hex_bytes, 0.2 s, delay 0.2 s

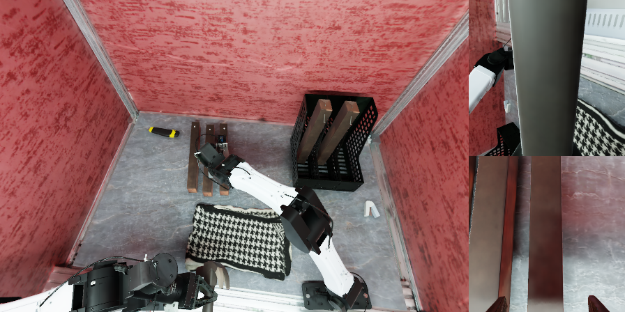R -47 758 422, -2 80 60, 100 -1 5, 55. L -66 639 -4, 77 63 -15, -63 77 -1, 28. Camera 853, -1 85 52, 100 1 0

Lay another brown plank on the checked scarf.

7688088D28008008006A1800800800800800800FFF
